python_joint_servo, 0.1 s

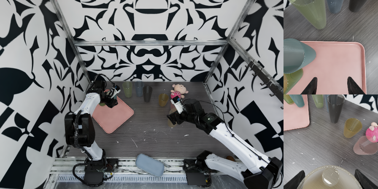R joints 33 58 53 -39 -2 -3, 255 -137 225, 59 42 -69, 58 -81 1, 80. L joints 2 94 74 -44 20 42, 393 265 150, 41 -32 -85, -68 -74 -5, 51. Camera -146 61 896, 63 0 -78, 0 -100 0
right.servo_j([0.577, 1.009, 0.929, -0.683, -0.027, -0.045])
right.gripper.move(0.080)
left.servo_j([0.032, 1.637, 1.286, -0.763, 0.351, 0.729])
left.gripper.move(0.051)

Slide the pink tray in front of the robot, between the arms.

right.servo_j([0.441, 1.028, 1.018, -0.787, -0.143, -0.151])
right.gripper.move(0.073)
left.servo_j([-0.024, 1.492, 1.144, -0.704, 0.265, 0.702])
left.gripper.move(0.040)
